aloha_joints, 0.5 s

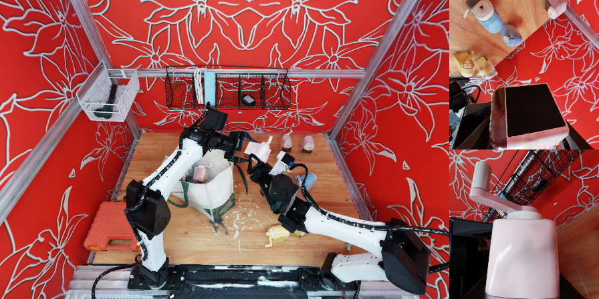R joints 51 77 43 32 36 49, 330 -50 288, 96 27 -1, 17 -64 -75, 55. L joints -27 106 106 -43 47 -102, 360 -32 301, 9 -88 -47, 77 -24 59, 68. Camera -135 67 880, 65 0 -76, 0 -100 0
[-0.468, 1.854, 1.842, -0.752, 0.825, -1.785, 0.74, 0.888, 1.337, 0.748, 0.566, 0.623, 0.857, 0.60]

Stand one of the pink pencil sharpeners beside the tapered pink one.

[-0.465, 1.846, 1.838, -0.754, 0.825, -1.777, 0.94, 0.878, 1.333, 0.754, 0.580, 0.635, 0.862, 0.16]
